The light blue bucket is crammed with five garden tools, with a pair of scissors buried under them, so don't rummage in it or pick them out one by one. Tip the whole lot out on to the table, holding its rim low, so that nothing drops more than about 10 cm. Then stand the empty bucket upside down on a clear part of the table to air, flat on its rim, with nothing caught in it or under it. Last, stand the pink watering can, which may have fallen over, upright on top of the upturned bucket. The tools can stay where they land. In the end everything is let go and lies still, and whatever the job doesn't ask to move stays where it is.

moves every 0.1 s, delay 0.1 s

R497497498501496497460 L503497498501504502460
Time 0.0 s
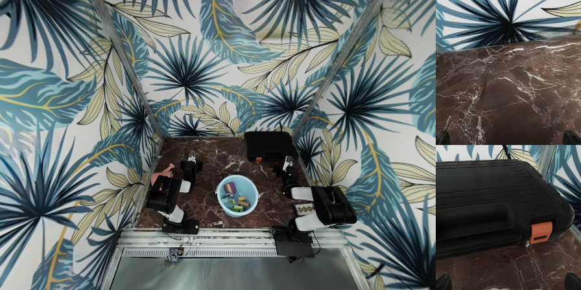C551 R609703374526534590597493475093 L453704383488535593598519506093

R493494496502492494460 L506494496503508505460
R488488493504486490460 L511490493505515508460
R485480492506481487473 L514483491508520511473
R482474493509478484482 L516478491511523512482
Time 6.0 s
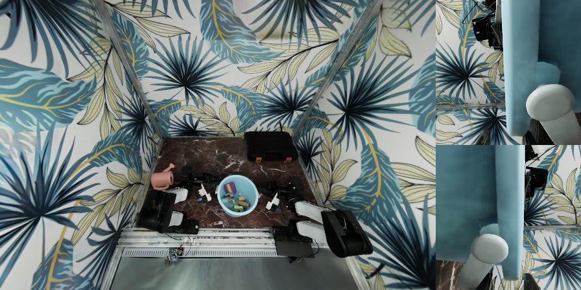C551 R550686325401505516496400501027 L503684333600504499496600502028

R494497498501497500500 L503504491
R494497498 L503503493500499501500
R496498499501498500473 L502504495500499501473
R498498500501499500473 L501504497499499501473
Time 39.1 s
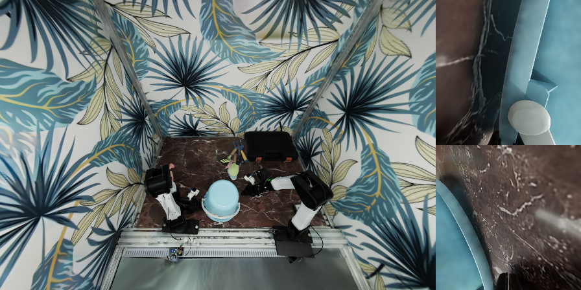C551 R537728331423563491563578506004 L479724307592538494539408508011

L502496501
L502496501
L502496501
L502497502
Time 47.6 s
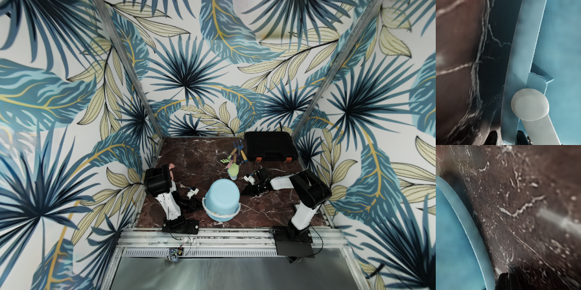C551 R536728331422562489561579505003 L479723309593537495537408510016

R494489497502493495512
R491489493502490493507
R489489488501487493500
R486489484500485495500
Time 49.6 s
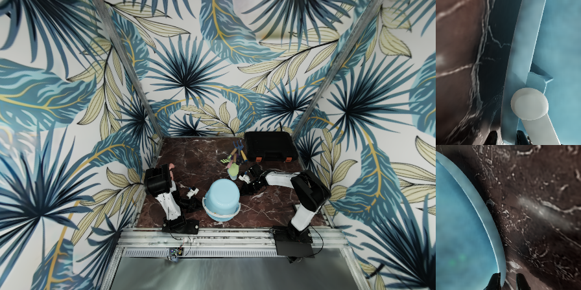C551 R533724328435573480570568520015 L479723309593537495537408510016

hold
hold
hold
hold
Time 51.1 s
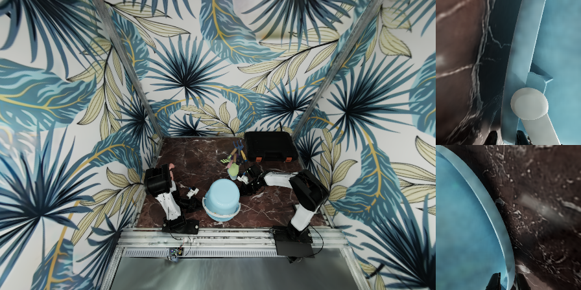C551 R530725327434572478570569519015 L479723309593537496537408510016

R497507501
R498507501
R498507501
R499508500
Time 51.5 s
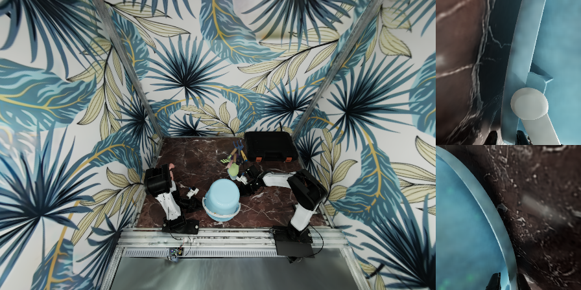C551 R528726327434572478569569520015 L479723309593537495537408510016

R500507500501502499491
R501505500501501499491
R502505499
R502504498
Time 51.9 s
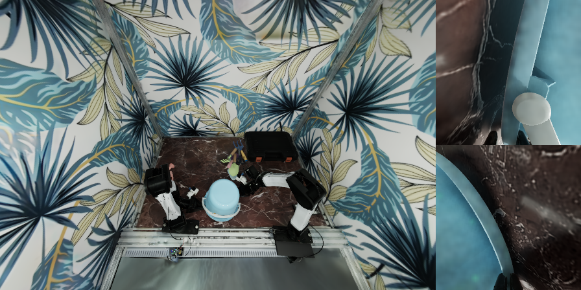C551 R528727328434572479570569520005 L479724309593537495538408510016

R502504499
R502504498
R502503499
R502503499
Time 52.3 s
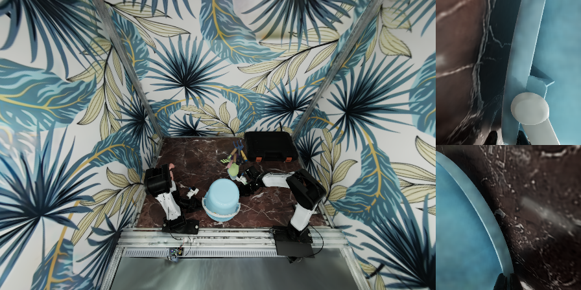C551 R528727328434572479569569520005 L479724309593537495538408510016

R502502498
R502502498
R502502498
R502502498
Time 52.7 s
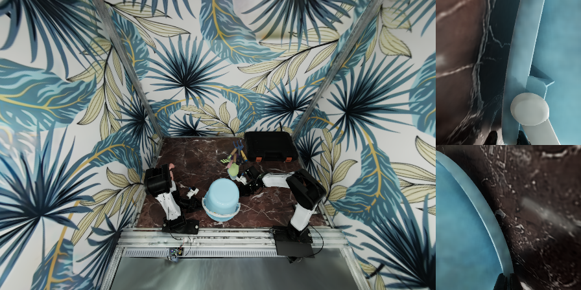C551 R528727328434572480569569520005 L479724309593537495538408510016

R502502498
R502502498
R502502498
R502502498
R502502499
R502502498
R502502498
R504502499 L500500500
R506502499 L499500500
R509502500 L498500499
R513501501 L498500499
R516501502 L497500498
R518501503 L497501498
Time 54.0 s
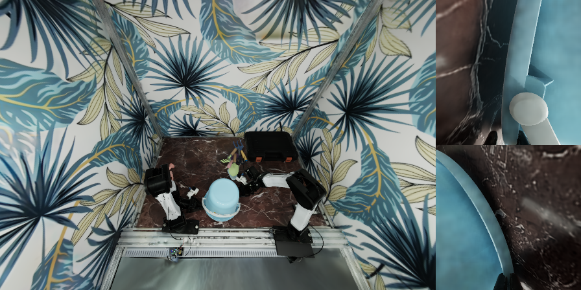C551 R528727328433572479569570521005 L479724309593537495537408508016

R517501502 L497501498
R517501502 L497501497
R517501502 L496501496
R518501502 L496501496497500500500
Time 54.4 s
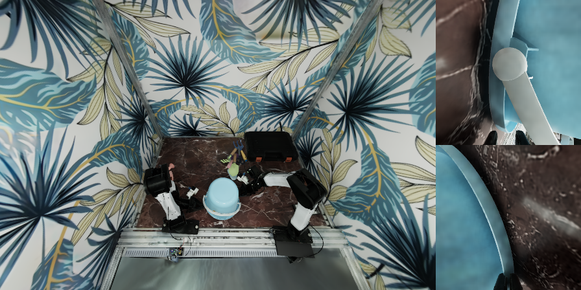C551 R530727328432571479568571521004 L478723310593537496537407507016

R518501502 L497501496497500500500
R517501502 L497501495497500500500
R515501501 L498501496497500500500
R512501501 L498501496496501500500
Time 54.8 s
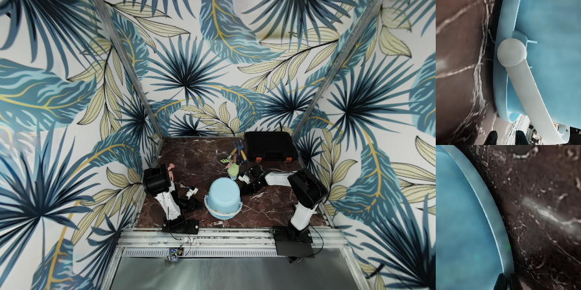C551 R533727329432570479567571520004 L477723310593537497537407506016

R511501501 L499501495496501500500
R510501501 L499501496496500500500
R510500501 L499502497
R509501500 L500502497
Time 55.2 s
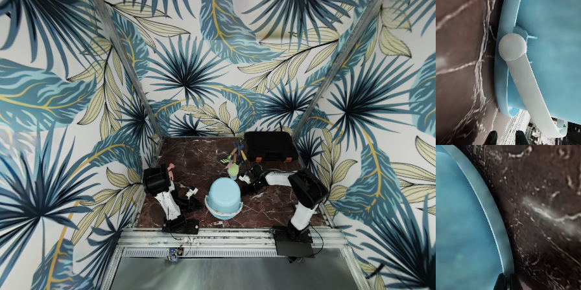C551 R534727329432571479568571520004 L477723309593537495537408507016

R508501500 L500502498
R506501500
R504501500 L499502500
R502501500 L499502501
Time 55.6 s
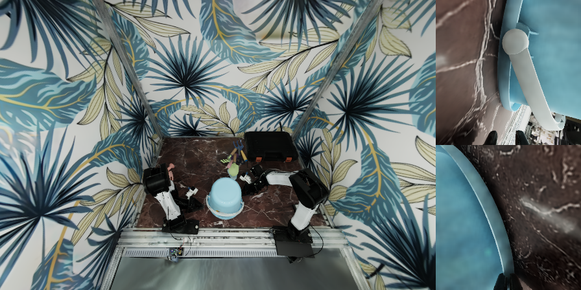C551 R535727329433572479569570521004 L477723309593537494537408508016

L499502501
R500500500 L500500500500500500500
L500500500
L505500502
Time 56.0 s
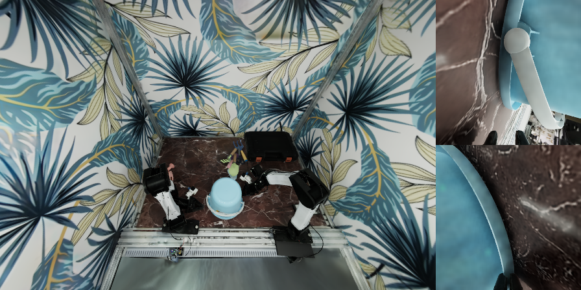C551 R535727329434572479569570521004 L477723309593537494538408508016

L505499501
L504499501
L503499503
L504499503
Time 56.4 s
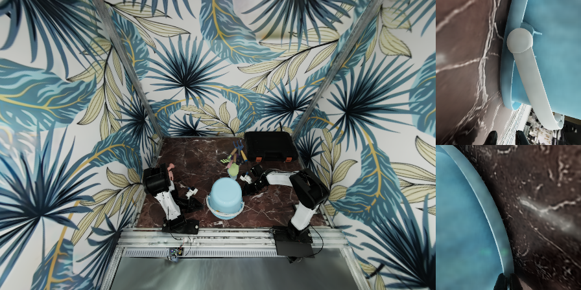C551 R536727329434572479569569521004 L477723309593537494538408510016

R499500500500500501511 L504499503
R499499500500500501511 L503499503
R500496500500500501507 L499492505506499502500
R500493500 L496485507508498505500
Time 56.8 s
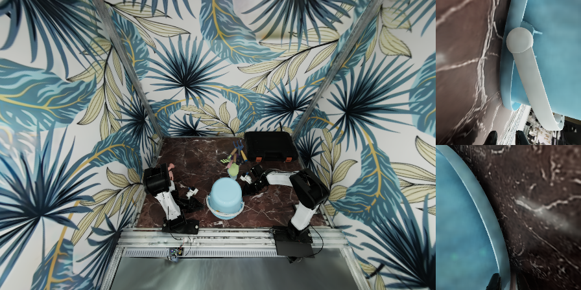C551 R536727329435573479570568521014 L477723309593537494538408510016

R503489501 L489478507510500512500
R506484503 L483474504508502517500
R509477506501499504500 L478480499501504521500
R510469509502498505500 L476486496496505523500
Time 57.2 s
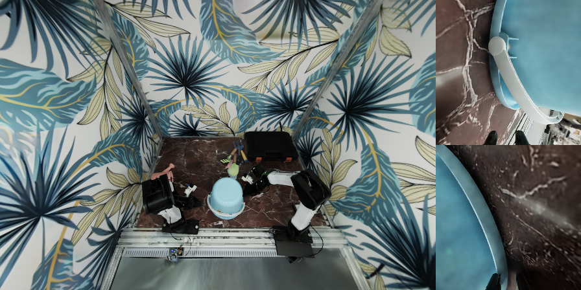C551 R540727328438575478574566516015 L473717312585552502552415494016

R513461514507500507517 L476492496493506524500
R516456516510503508517 L474494498493507526500
R520458520513506507509 L474495504495508526500
R522462524514507506500 L475495508496508525500
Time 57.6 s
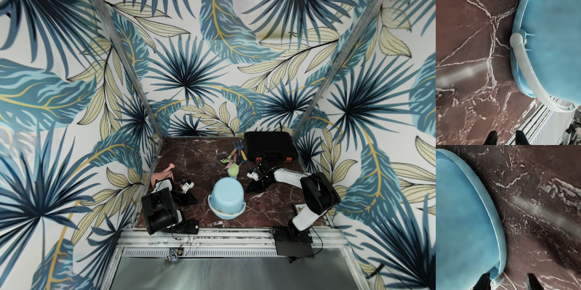C551 R547719332437576484575565515031 L467715313573568496568427493016

R516472520512505505500 L479496507497506520500
R514475524513505504500 L479496510498506521540
R513474530515506504500 L477495514499506524540
R507476527514504505500 L481495513500505520525
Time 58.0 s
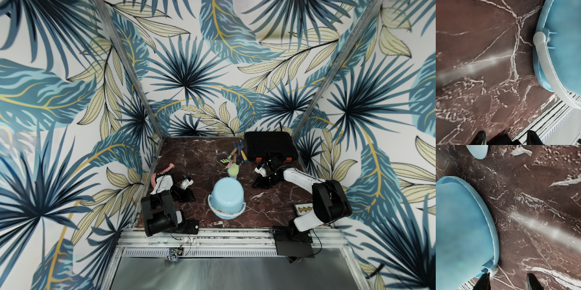C551 R556712338438578498577562513031 L461714316556582488581443487056

R503473526515504505500 L480494518501505521505
R498470524515502506500 L479495520501505523500
R495472521514501506500 L478494528502507527500
R493476519512500507500 L477493532503506529500
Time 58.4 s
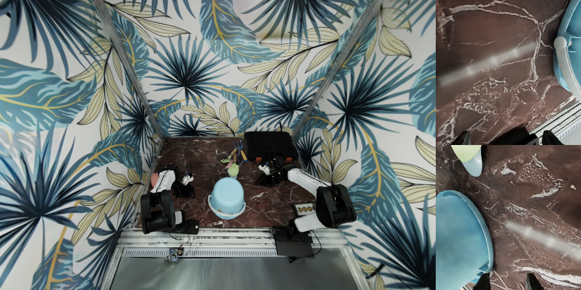C551 R560709341439579506579560513031 L457712322538591484589459480060

R492480518510500507500 L478494535504505530500
R491482516509499507500 L478495537506504530500
R491482516509499507500 L480495539508504530500
R491482515509499507500 L481495542510504530500
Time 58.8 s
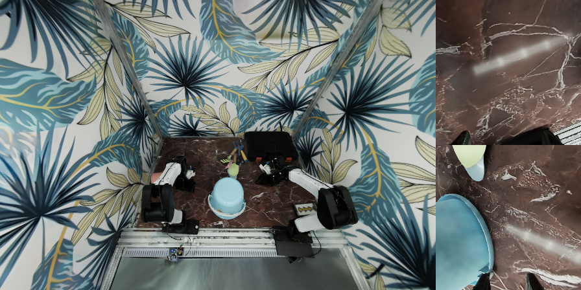C551 R560709342439579508579560513031 L454712330512598482594483472060

R491482514508499507500 L484494543512504531500
R492485510506499506500 L485494544513503530500
R495491505503499504500 L486493542514503530500
R497496501 L486493542515503530500
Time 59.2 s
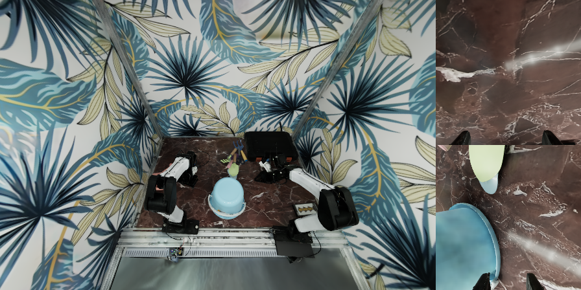C551 R558705345436576513577562518031 L452712338489598485593505465060

L486492539516503530500
L485491537517504530500
L482489534517504529500
L481488531517504529500
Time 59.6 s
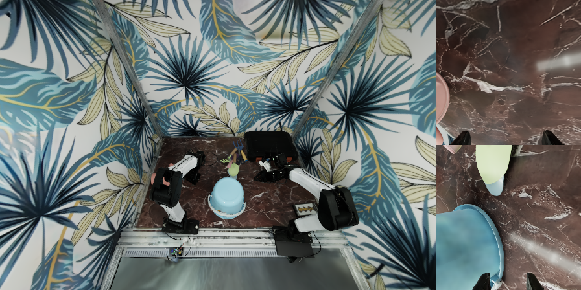C551 R557704346434574513575563519031 L450713345463593493586531459060

L477487525515505530500
L475488519514506530500
R501502499 L467489505510505529500
R501502499 L462491494507503528500
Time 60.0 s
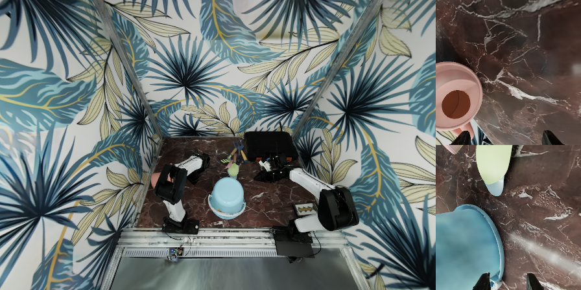C551 R557704346434574514575563519031 L444713347438579503570556456060

R501502499 L465491493505502524500
L470488495506502519500
L475487498506502516500
L477487498506501513500
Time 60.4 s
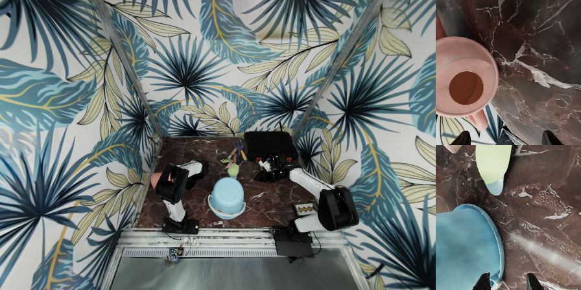C551 R557704346434574513575563518031 L435714341425566501558566452060

L480486500507500511500
L483485502508500510500
L486485503508501509500
L487486503508501508500
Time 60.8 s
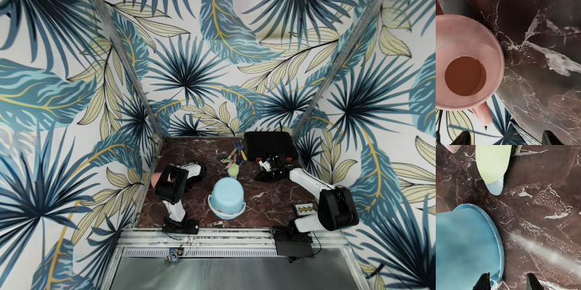C551 R558704346435574513575563518031 L431713338421561500553569451060

L487486503507501507500
L487487503507500507500
L488487504507501507500
L490488505507501506500
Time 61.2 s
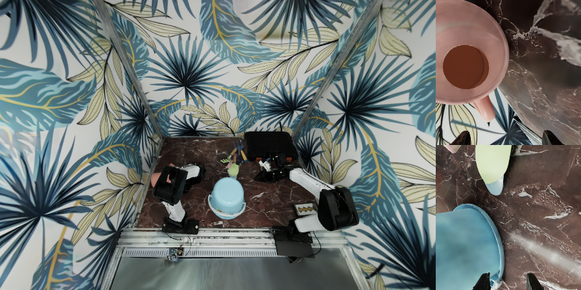C551 R558704346435574513575563518031 L429713336419558499551570450060

L493488507507501505500
L494488509508501505500
L495488509508501504500
L495489509508501504500
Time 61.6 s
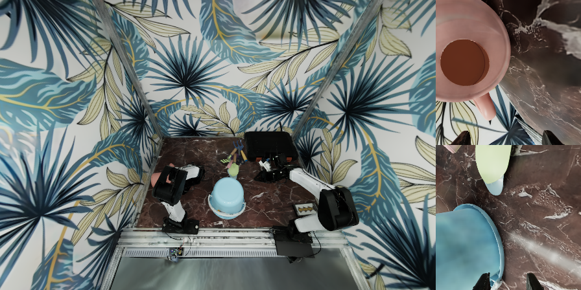C551 R558704346435574513575563518031 L428713335418557499550571450060

L496489509508501504500
L496491508507501504500
L497494506504501503500
L498496504
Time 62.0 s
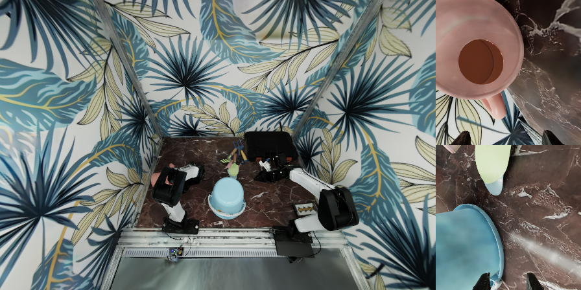C551 R558704346435575513576563518031 L427710337416555503547575454060

L500498502
hold
hold
hold
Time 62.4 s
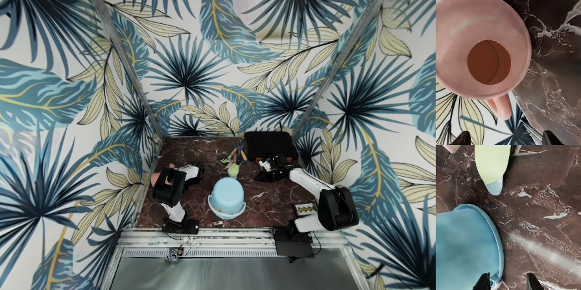C551 R558704346435575513576563518031 L426710338416554504546576454060

L494503500500494502500
L486506499500487504500
L478512498499488504500
L473516496497493504500
L476514496498498502500
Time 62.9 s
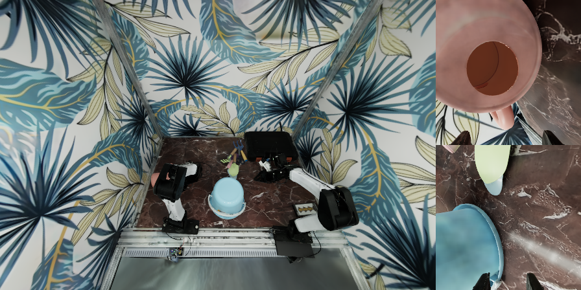C551 R558704346435575513576563518031 L421712337414551495549578462060

L481514498498501501500
L489510502498503500500
L494507503499503500500
L497503503499503500460
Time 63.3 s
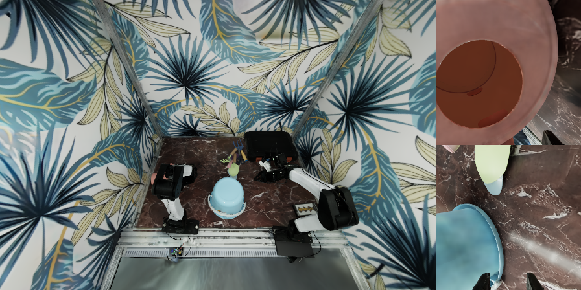C551 R558704346435575513576563518031 L416715336414551493549578461060

L498502501498502500460
L499502499498501500460
L499502498498501500479
L500504497497501499481
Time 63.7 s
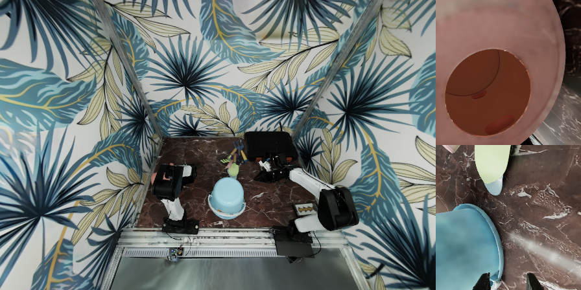C551 R558704346435575513576563518031 L415715338413550495547579461020

L501504497497500499481
L501504497497500499481
L501496497
L501488497
L501473497
